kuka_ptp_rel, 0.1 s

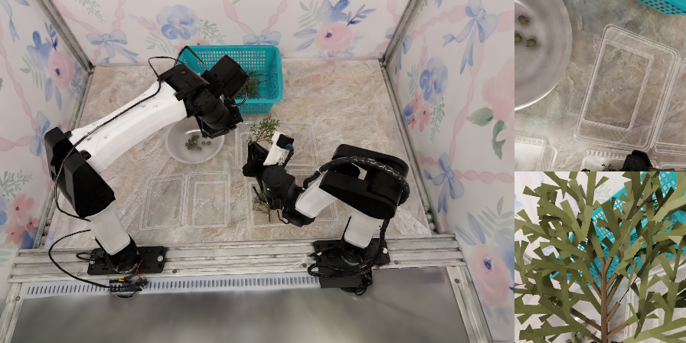R joints 60 98 20 72 41 43, 279 -45 132, 94 32 -9, 19 -75 -63, 6. L joints -47 102 100 -67 -10 -65, 298 22 202, 36 -16 -92, 28 -92 27, 12. Camera -169 -39 838, 46 -2 -89, -4 -100 0

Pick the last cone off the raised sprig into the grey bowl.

R: GRIP(0.0)
L: PTP_REL {A1 2.15, A2 -1.11, A3 -2.51, A4 1.46, A5 0.77, A6 3.30}
L: GRIP(0.0)
